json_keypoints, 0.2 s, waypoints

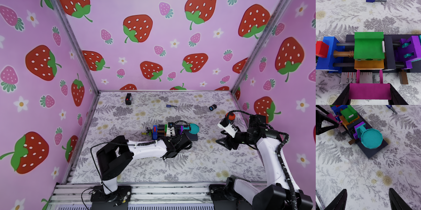R 231 -272 182, 42 52 -74, 77 -63 -1, 63. L 271 -6 92, 70 -2 -71, -4 -100 0, 52. Camera -123 66 883, 64 0 -77, -1 -100 0
{"right": {"points": [180.8, -334.3, 271.4, 198.8, -245.5, 182.4, 263.0, -297.9, 181.7]}, "left": {"points": [186.9, -3.1, 176.8, 270.2, -41.8, 91.7, 272.7, 30.0, 91.8]}}

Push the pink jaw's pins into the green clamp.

{"right": {"points": [181.1, -334.1, 271.1, 198.9, -245.3, 182.1, 263.2, -297.9, 181.2]}, "left": {"points": [186.9, -2.7, 176.4, 271.5, -20.3, 91.7, 272.3, 10.3, 91.7]}}
